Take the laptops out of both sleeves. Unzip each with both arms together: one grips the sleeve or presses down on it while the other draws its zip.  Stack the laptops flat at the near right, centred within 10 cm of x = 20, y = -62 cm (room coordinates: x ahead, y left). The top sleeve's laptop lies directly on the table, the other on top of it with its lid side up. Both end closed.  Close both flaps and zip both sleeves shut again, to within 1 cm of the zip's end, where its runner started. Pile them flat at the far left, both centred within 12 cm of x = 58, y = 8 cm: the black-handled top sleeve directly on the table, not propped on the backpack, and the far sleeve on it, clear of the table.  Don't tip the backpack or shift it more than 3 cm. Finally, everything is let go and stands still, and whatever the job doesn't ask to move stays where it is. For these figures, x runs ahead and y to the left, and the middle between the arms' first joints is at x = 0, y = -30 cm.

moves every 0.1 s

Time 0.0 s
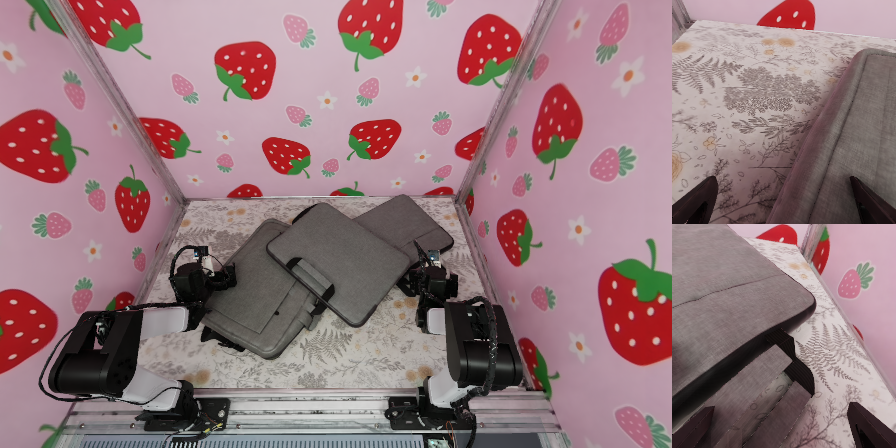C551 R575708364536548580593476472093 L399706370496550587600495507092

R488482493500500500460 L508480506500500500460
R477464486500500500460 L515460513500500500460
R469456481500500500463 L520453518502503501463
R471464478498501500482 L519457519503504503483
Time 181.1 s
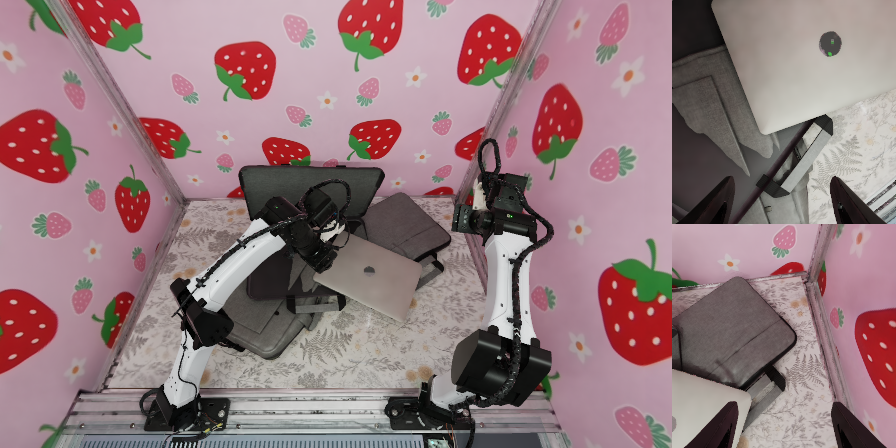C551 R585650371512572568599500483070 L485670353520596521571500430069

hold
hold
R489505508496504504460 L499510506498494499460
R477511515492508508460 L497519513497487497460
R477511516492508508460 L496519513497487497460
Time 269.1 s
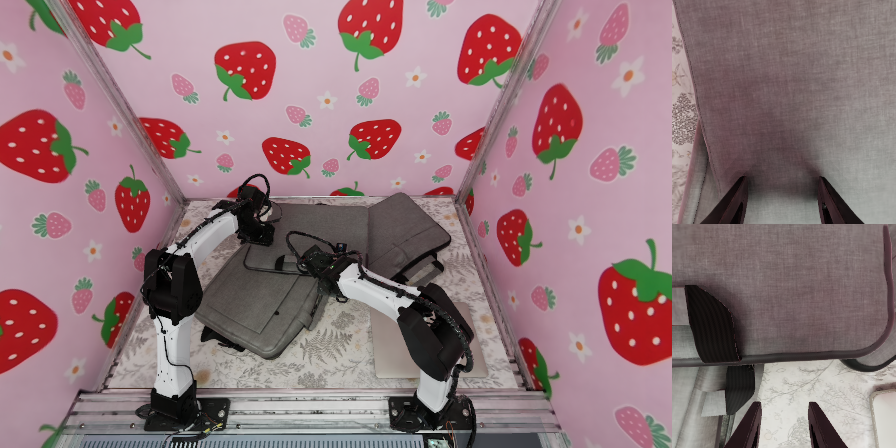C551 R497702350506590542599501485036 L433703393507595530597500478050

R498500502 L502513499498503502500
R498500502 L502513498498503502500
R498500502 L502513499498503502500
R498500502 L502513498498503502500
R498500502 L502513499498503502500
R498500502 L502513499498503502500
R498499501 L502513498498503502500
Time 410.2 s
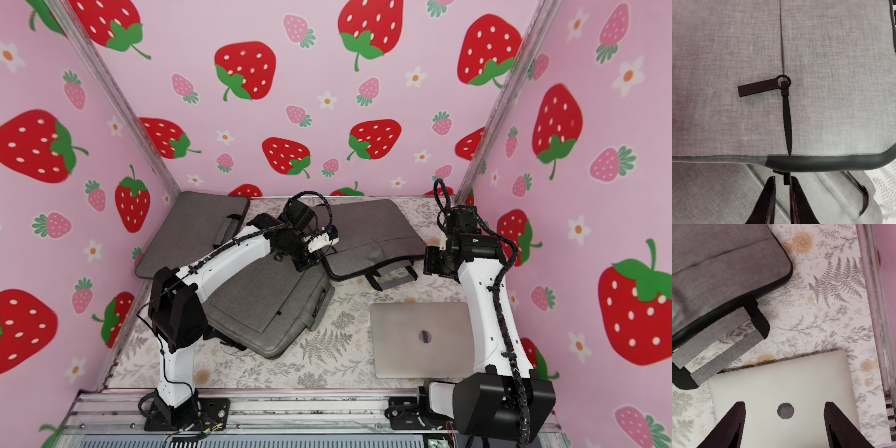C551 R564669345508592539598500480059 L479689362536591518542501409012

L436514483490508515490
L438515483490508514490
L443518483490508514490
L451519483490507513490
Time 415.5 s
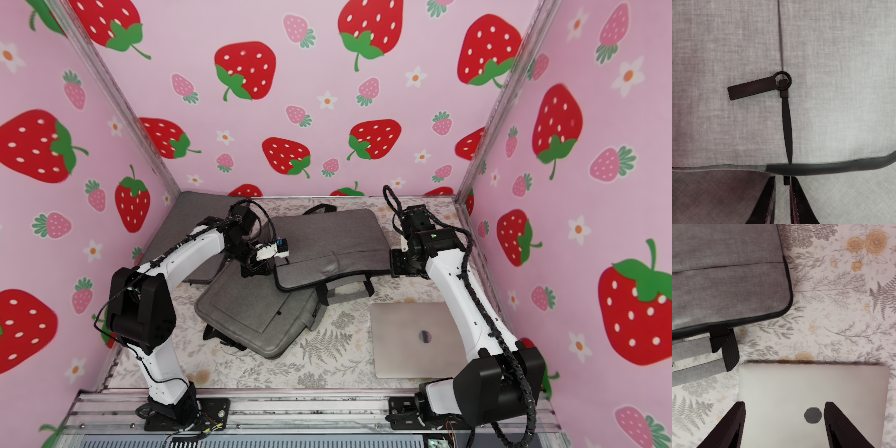C551 R541675348500594533600499504059 L442700360535594505526495404012

R463508511498491498500 L470514498505507500490
R462506513499490499500 L466514497504507500490
R460503514500490499500 L462513497504507501490
R460502514501490499500 L461511496503507502490
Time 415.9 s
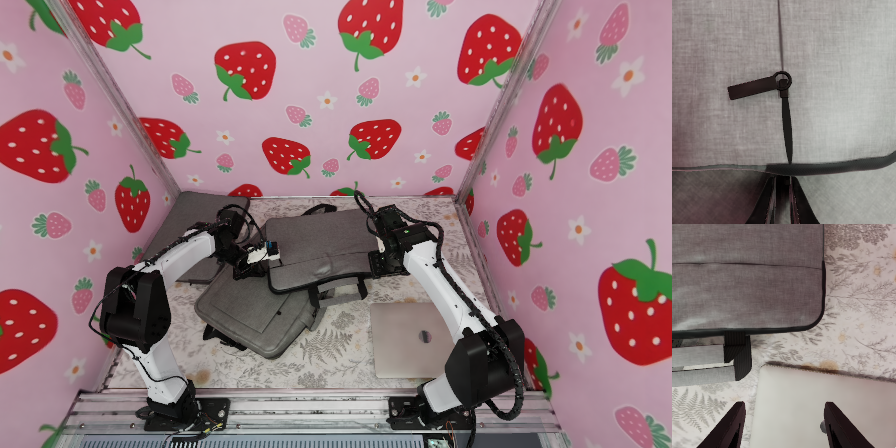C551 R528679350497596529599498517059 L436704361541591505521496402012

R459503513500490499500 L459510496503508503490
R459505513500489499500 L459509496503508503490
R460505513500490499500 L460509495502508503490
R459505512499489499500 L461510495501508502490
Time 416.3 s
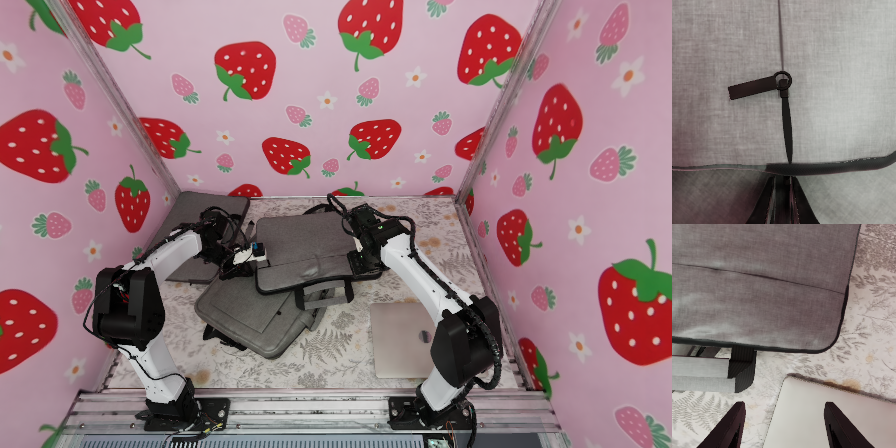C551 R517682353494596527596498528059 L428704361543590506518498402012

R458505512499488499500 L462510496501509502490
R458505511499488500500 L464509497501510503490
R458507508498487499500 L463507497501510504490
R457508507497486499500 L462505497500510505490
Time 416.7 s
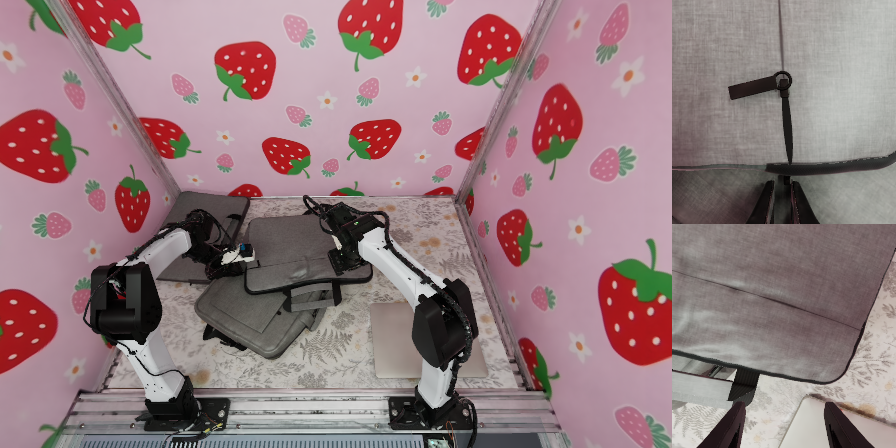C551 R502685357492596525592497540059 L418706362545589504513498401012

R457508506497486499500 L462505496500510505490
R458509504496486499500 L461505496500510505490
R459510503495486499500 L462505496500510505490
R461509502495487498500 L463505495500510505490
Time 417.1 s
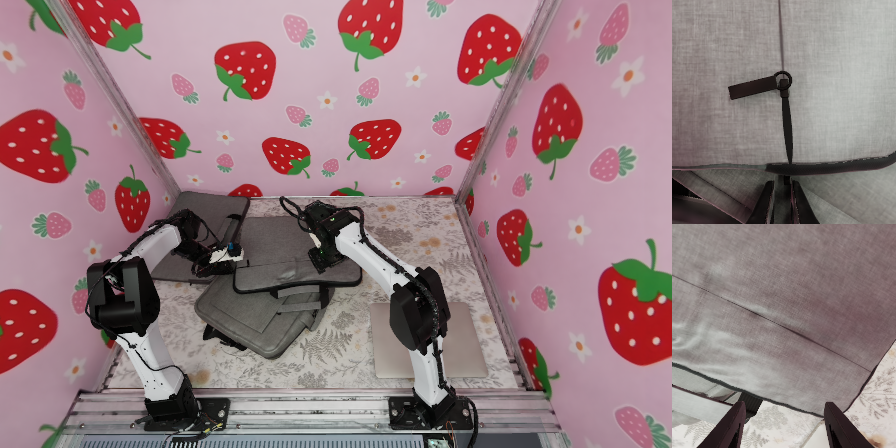C551 R488688361489597523585498552059 L410706364546589503508499400012

R473508499495490498500 L471505494500509505490
R479507496495491498500 L479504493500507506490
R483506496495492498500 L485503492499506506490
R482505498496492498500 L488503493499506506490
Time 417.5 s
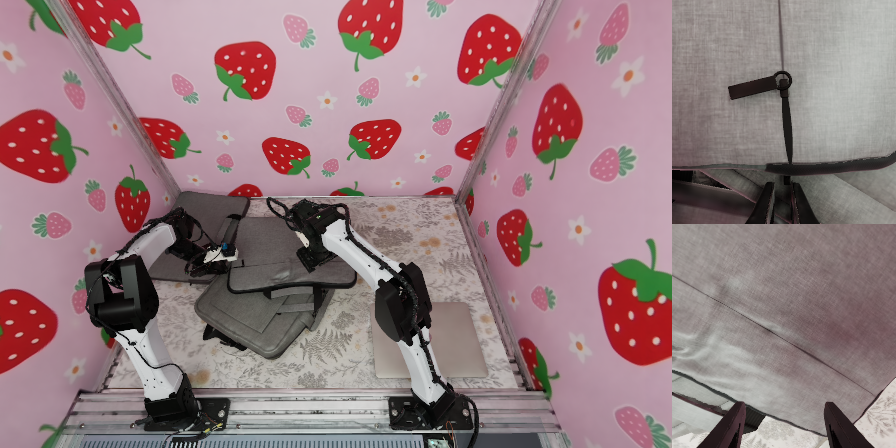C551 R480689362487597520581498558059 L406706364546589502507499400012

R482507497496492498500 L488503493499506506490
R486508494496493498500 L488504493500506505490
R488507494496494498500 L489504492500506505490
R490506495496495498500 L491504493499505505490
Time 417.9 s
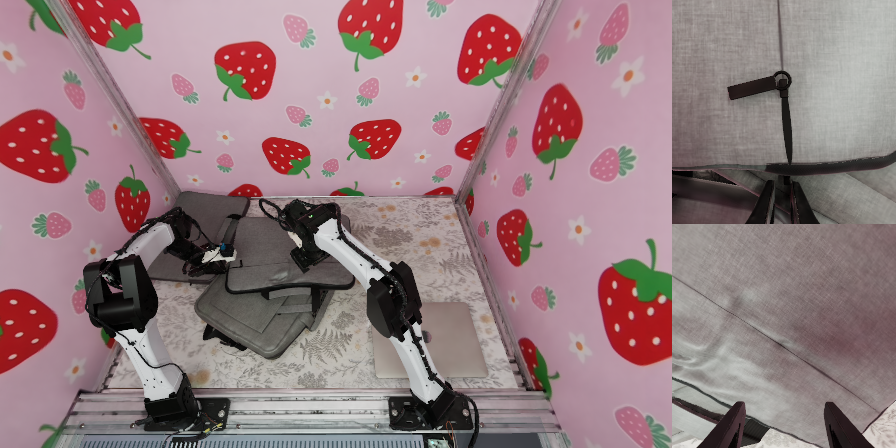C551 R476690363487597518578499562059 L405706364546589502505499400012

R489505496497495499500 L494504494499505504490
R490506496496495498500 L496503495499503503490
R491506495496495498500 L498503496499503502490
R493505495497496498500 L498502497
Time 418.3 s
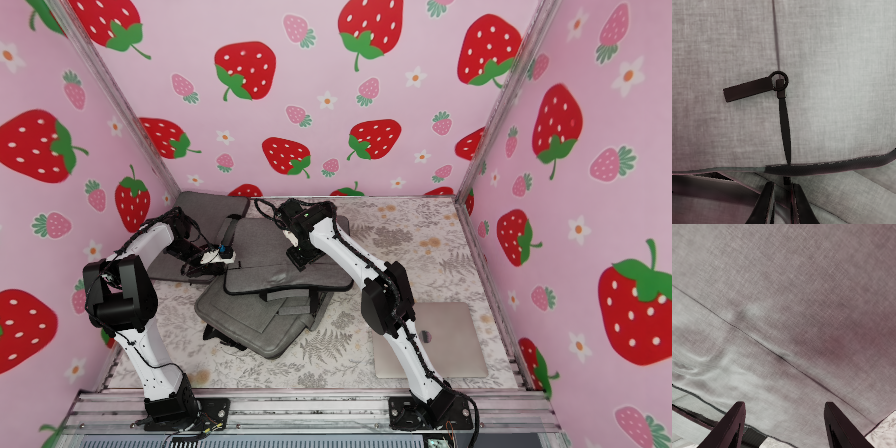C551 R473691364487598518577499564059 L404707363544590500502499400012

R497506493496497498500 L499502498
R498505493497497498500
R498504494497498499500
R498504495497498499500
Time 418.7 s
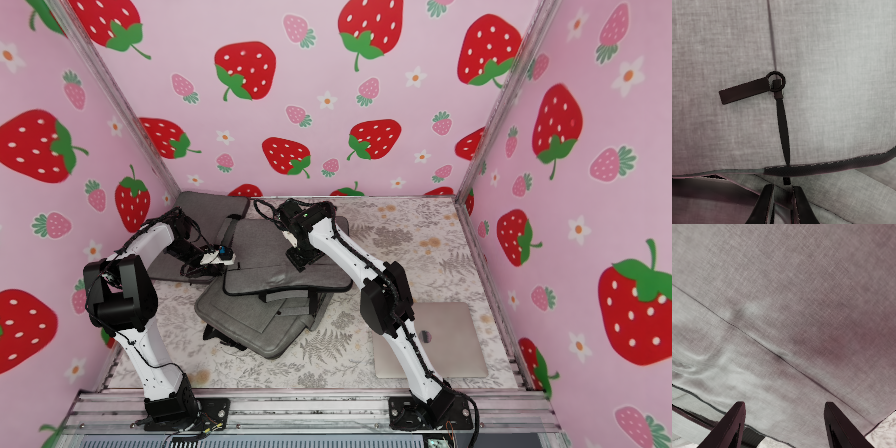C551 R473691363487598517576499565059 L403707362542591499500499400012

R498504495497498499500
R498504495498498499500 L502499500
R499503496 L502499500
R499501497 L502499500
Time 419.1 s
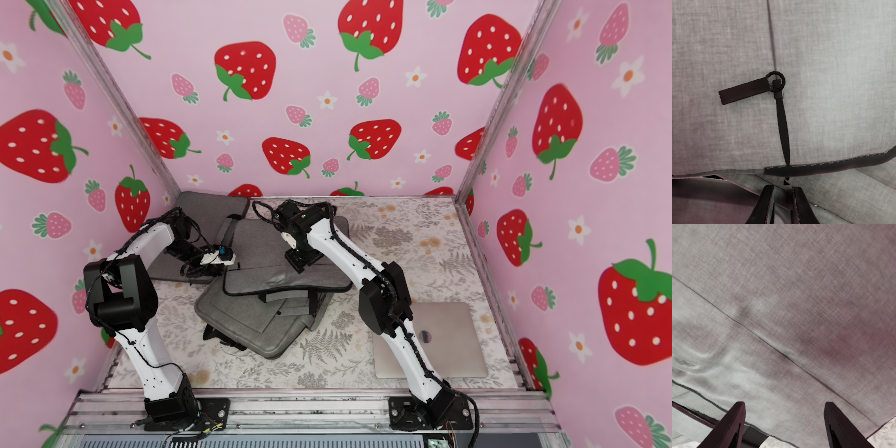C551 R472691362487598515575500566059 L403707362542591499500499400012

R501501499 L502499500
hold
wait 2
R503505515503503502500 L501499500500498500514
R505509528506505505500 L501499501500498500506
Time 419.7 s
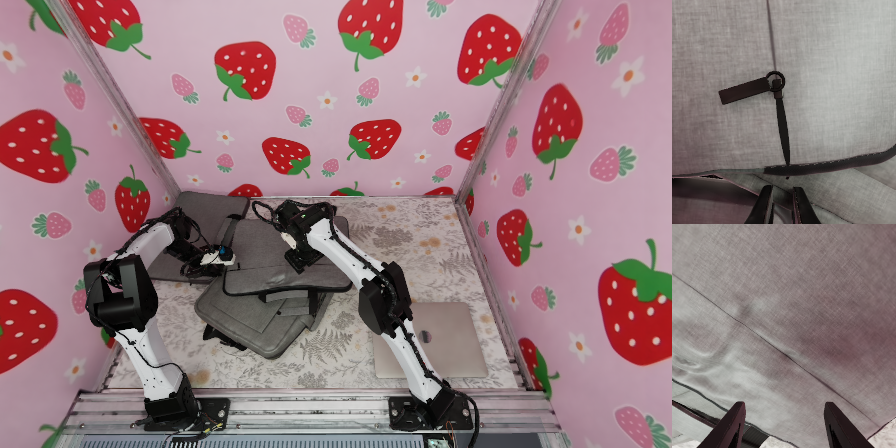C551 R472692363487598515575500566059 L403707362542591498500498400017

R505511534507506506500
R505517528506505505500 L502499503
R501517520505503504500 L503498503
R498515511504501503500 L503498503
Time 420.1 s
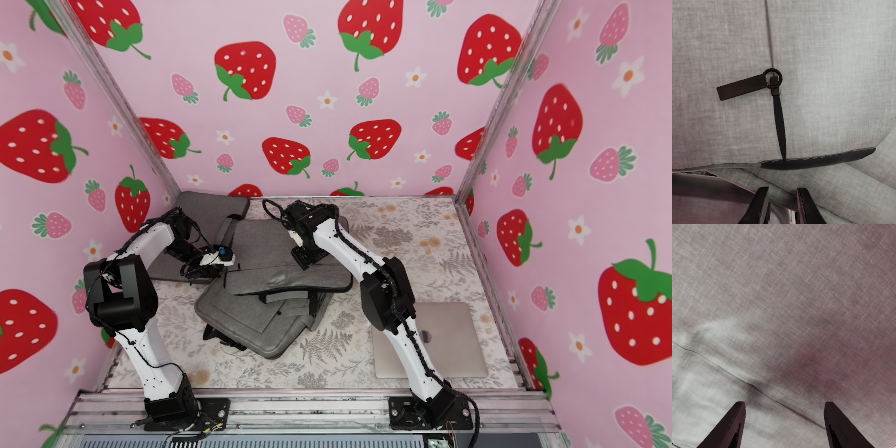C551 R475699369486597518578500563059 L402708361541591497501497400018

R496509508504501503500 L503498503
R496507508504501503500 L503498503
R497503507504501503500 L503499503
R498503505503501503500 L504499502502499499500
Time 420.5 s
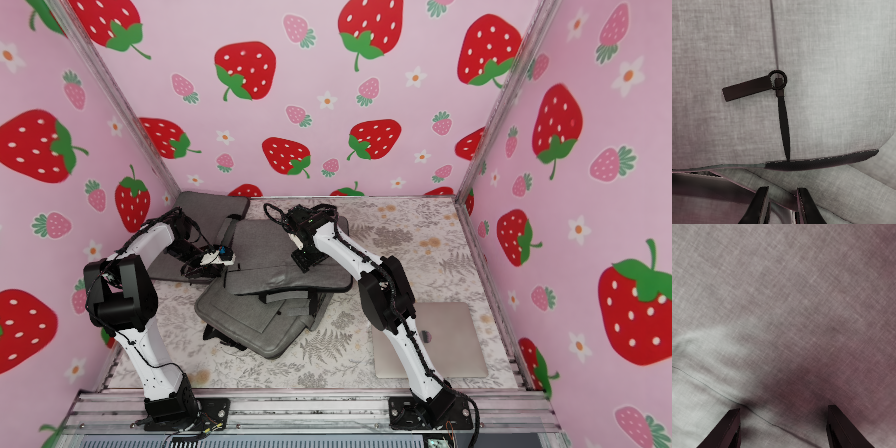C551 R474702369485597519578500563059 L403708362541591498502497400018

R499502504503501502500 L504499501501498499500
R500504503503501502500 L504498501501497500500
R501507502 L502496502
R502509501 L502495501
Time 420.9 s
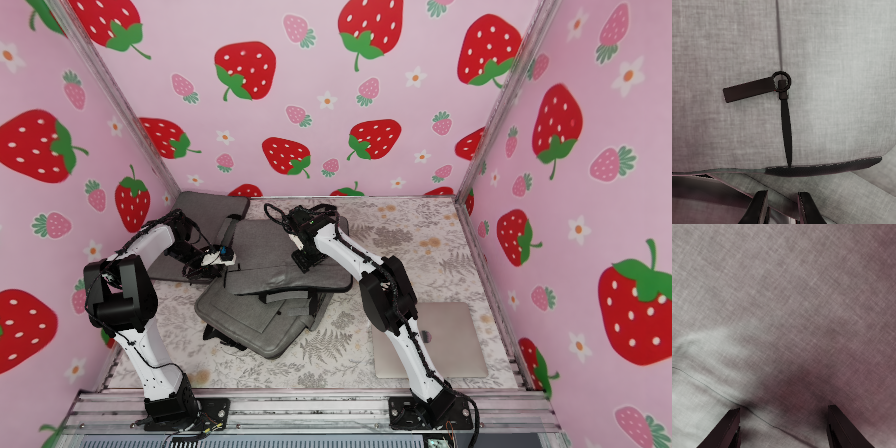C551 R474702370483596521578500563059 L403708362542591499505497400018

R503511500 L502495501
R503511500 L502496501
R503511500 L502497501
R503511500 L502497501
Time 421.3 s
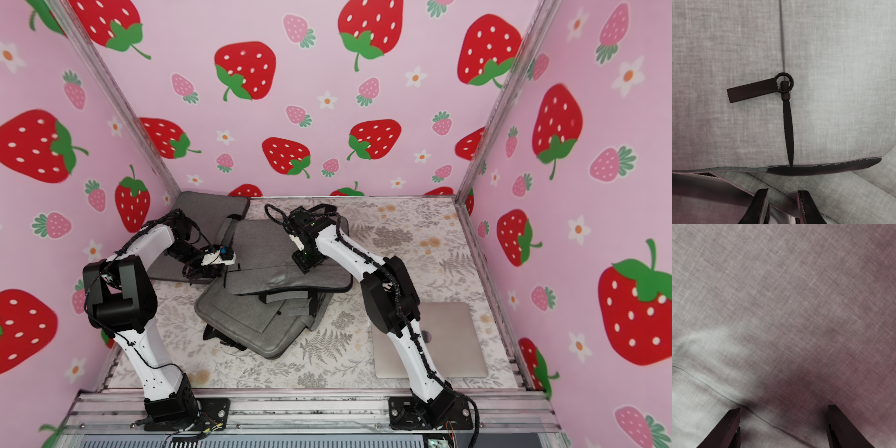C551 R474702370482596522578500563059 L403708362542591500505497400018

R503511500 L502497500
R503511500 L501497500
R503511500
R503511500
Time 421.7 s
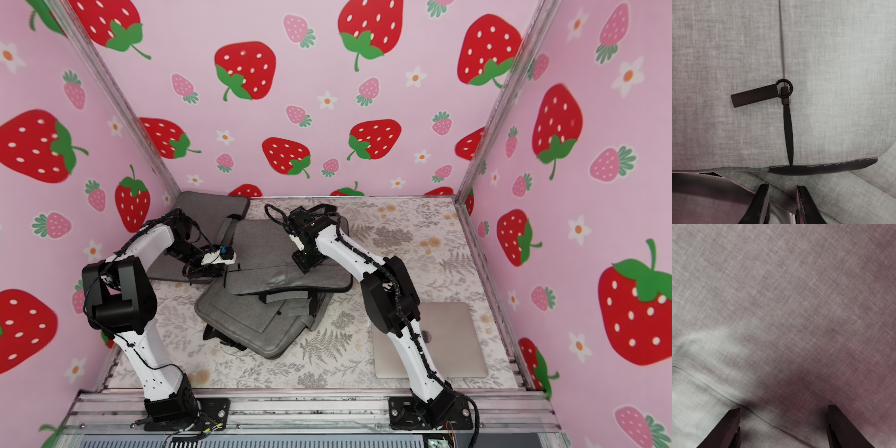C551 R474702370482596522578500563059 L403707362542591501505499400018

R503511500
R503511500
R503511500
R503511500
R503511500
R503511500
R503511500 L501503499
R503511500 L501505499500499500500
R503511500 L501504500
R503511500 L501502501
R503511500 L501499502
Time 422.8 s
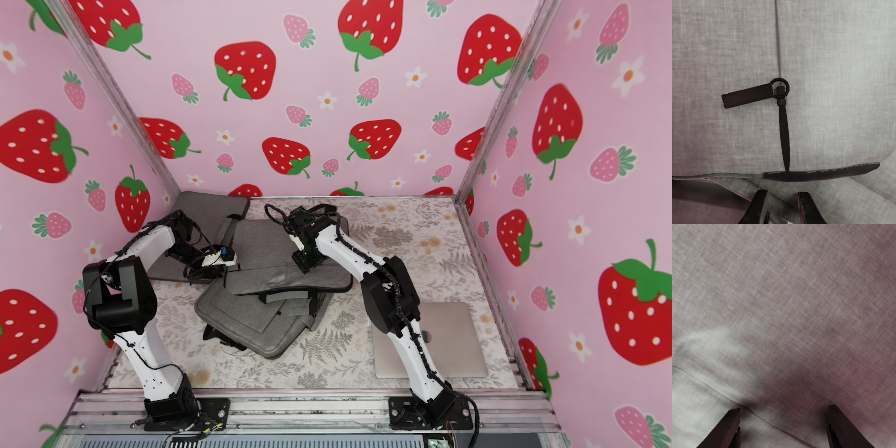C551 R474702370482596522578500563059 L404708361542591500506498400018

R503511500
R503511500
R503511500
R503511500
R503511500
R503511500
R503511500
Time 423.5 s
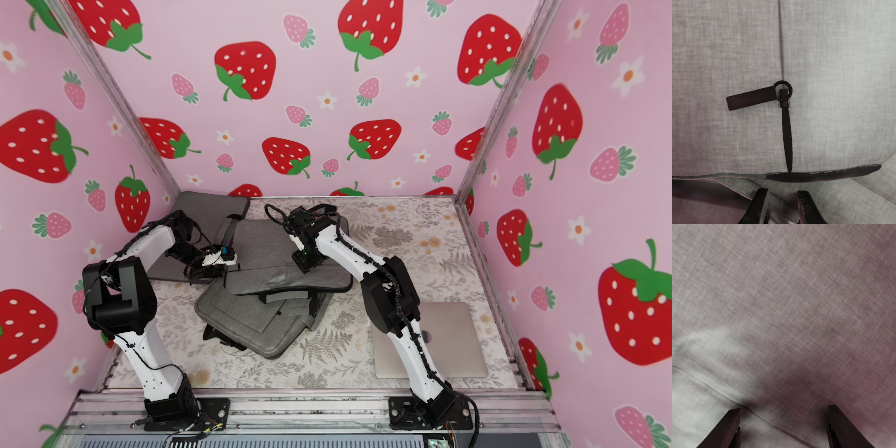C551 R474702370482596522578500563059 L404708362541591501506499400018

R503511500
R503511500
R503511500
R504511497 L500501500500500500491
R505512495 L500501500500500500491
R505512495 L500500491
R505511495498501498500 L500500484
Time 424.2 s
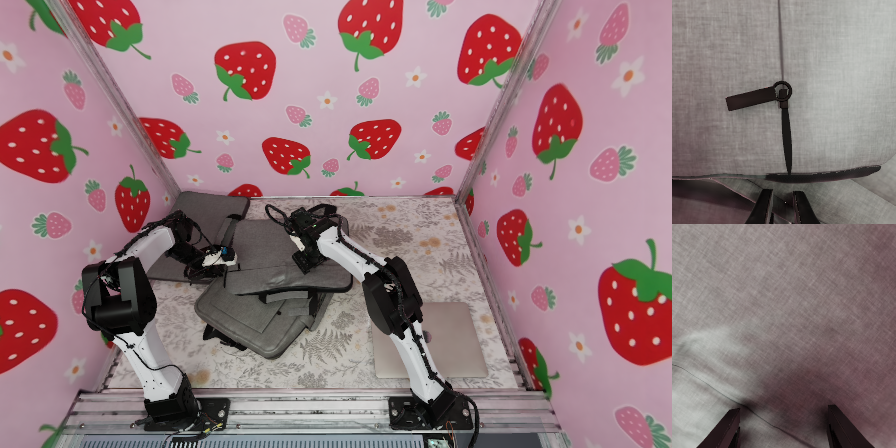C551 R474702370481595524578500563059 L404708362541591502506499400012

R505511495497501497500 L501500479
R505511495497501497500 L500500482498501499506
R505511495497501497500 L500500482497502499500
R505511495497501497500 L500499483497503499500
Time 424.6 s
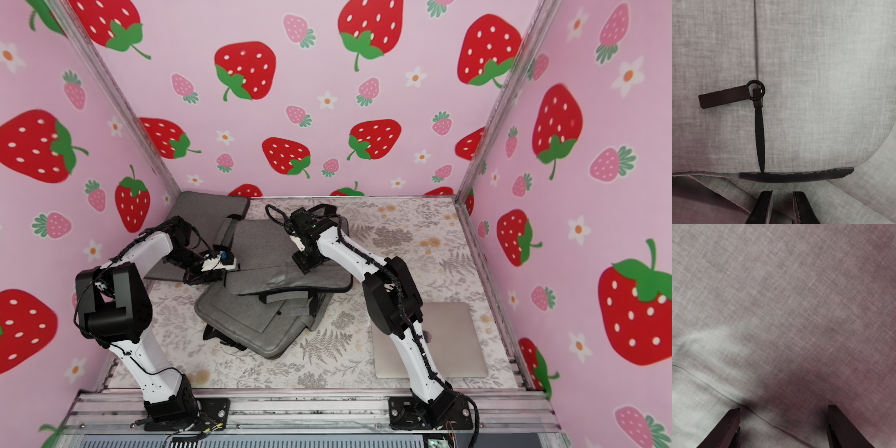C551 R474702369481595524578500563059 L404708358541591504509501400012

R505511495497501497500 L501499481497503499500
R505511495497501497500 L501499481497503499500
R505511495497501497500 L501499480497503499500
R505511496497501497500 L500499481497503499500
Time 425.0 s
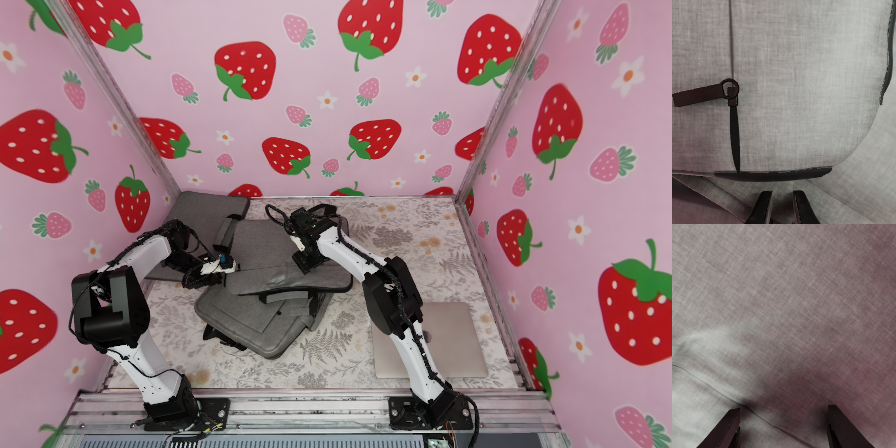C551 R474702369481595524578500563059 L404708355541591504509500400012

R505511495497501497500 L500499481498503499500
R505511495497501497500 L500499485498503499500
R505511495497501497500 L501499487498504499500
R505511496497501497500 L501499491498504499500
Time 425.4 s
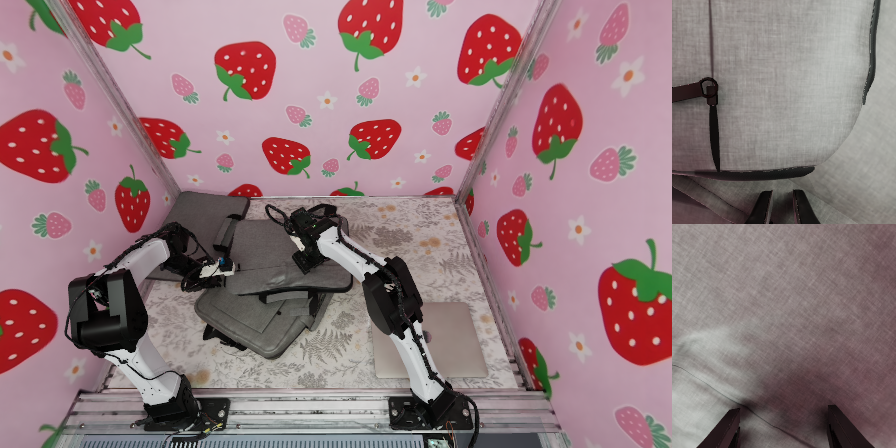C551 R474702369481595524578500563059 L404708353541591504509500400012

R505511496497501497500 L500499491498504499500
R505511496497501497500 L500499491498504499500
R505511495497501497500 L500499491498504499500
R505511495497501497500 L501499491498504499500
R505511495497501497500 L501499492498503499500
R505511495497501497500 L501499493498502499500
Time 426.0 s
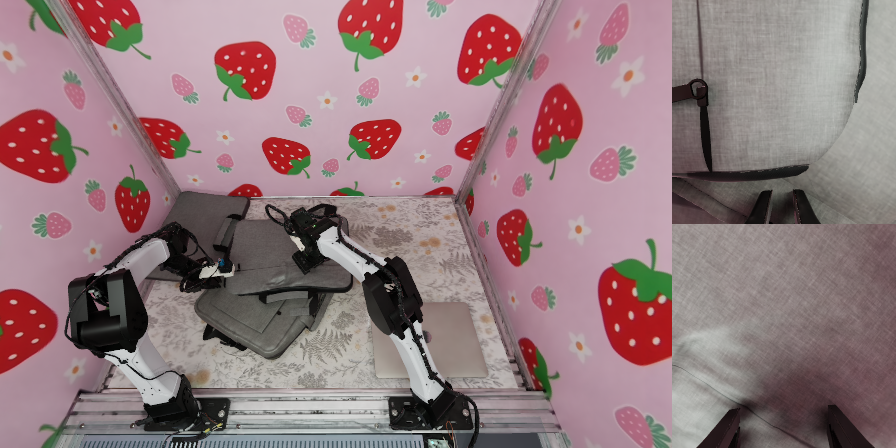C551 R474702369481595524578500563059 L404708352541591503507500400013

R505511495497501497500 L501499494
R505511496497501497500 L501499495
R505511495497501497500 L501499496
R505511496497501497500 L501499498
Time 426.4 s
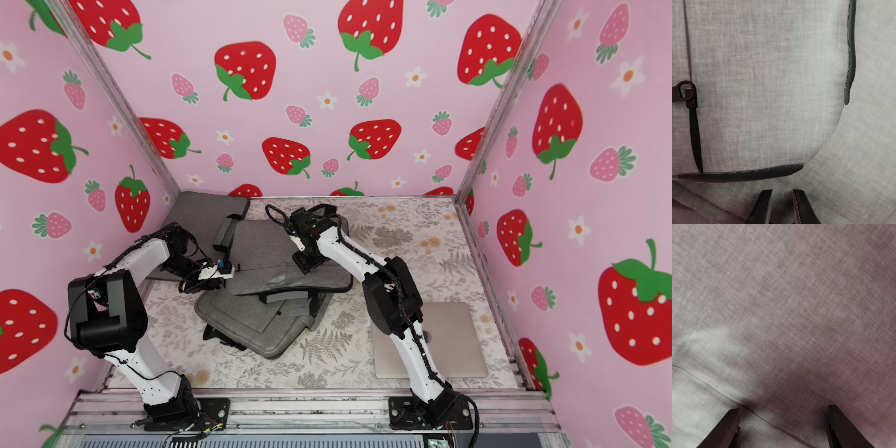C551 R474702369481595524578500563059 L404708351542591502505500400013

R505511496497501497500
R505511496497501497500
R505511496497501497500
R505511496497501497500
R505511495497501497500 L500499500
R506511495497501497500 L499499500
R506511495497501497500 L500499494499493500500
R506511495497501497500 L500499488499487500500
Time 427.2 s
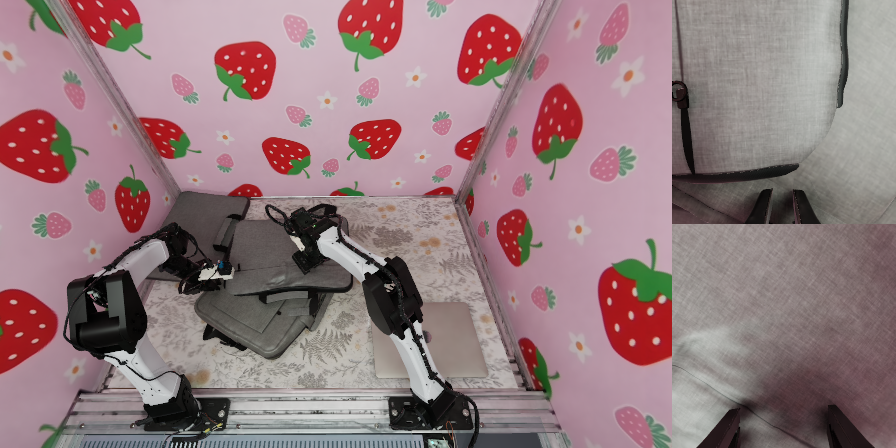C551 R474702369481595524578500563059 L405708350542591501505499400013

R506511495497501497500 L500499487499480500500
R506512495497501497500 L500499492500475501500
R505512495497501497500 L498499498500471501500
R505512495497501497500 L497499503501468502500
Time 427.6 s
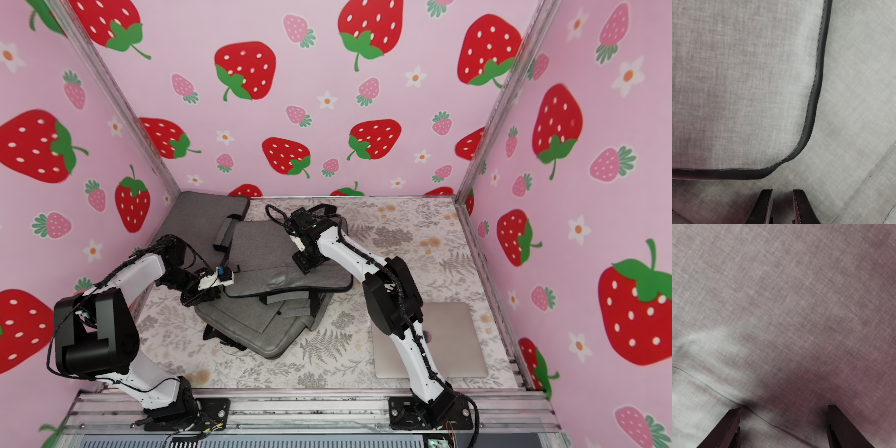C551 R474702369481595523578500563059 L407707342542590507524496403013

R505512496498501497500 L496500507501466503500
R505512497498501498500 L496500508502466503500
R504512497498501498500 L496500509502466504500
R504512498 L495500510503466504500
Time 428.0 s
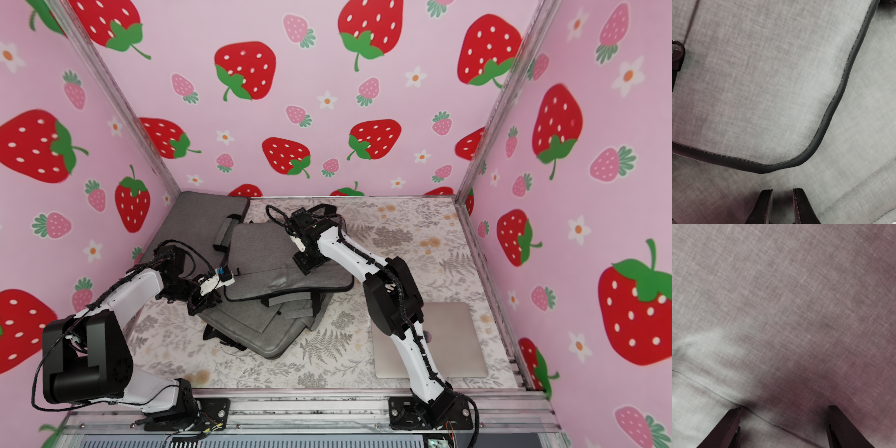C551 R475702368481595523578501563059 L409707338539591516549495413013

R503512499 L494500513503465505500
R503512499 L493500514503463504500
R504512499 L493500515503462504500
R503512499 L493500516503461504500
